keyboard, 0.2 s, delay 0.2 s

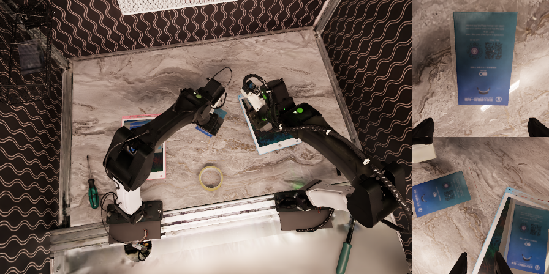R 148 780 345, -35 83 44, 78 0 63, 27. L -18 846 330, 8 99 14, 86 0 -51, 92. Camera 918, -1 95 31, 100 2 0

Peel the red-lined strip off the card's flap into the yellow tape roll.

R> x1 L> d4 f17 w4
